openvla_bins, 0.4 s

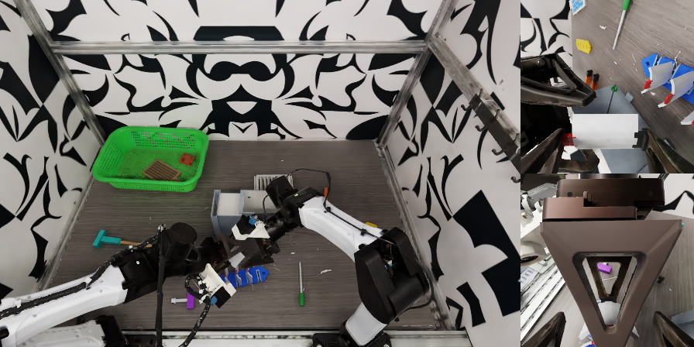R -53 199 753, -81 57 14, -42 -73 55, 78. L -72 211 756, 76 7 65, -51 67 53, 71. Camera 884, 1 -62 -79

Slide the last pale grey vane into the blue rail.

128 128 128 127 128 129 222 128 128 128 128 128 128 84
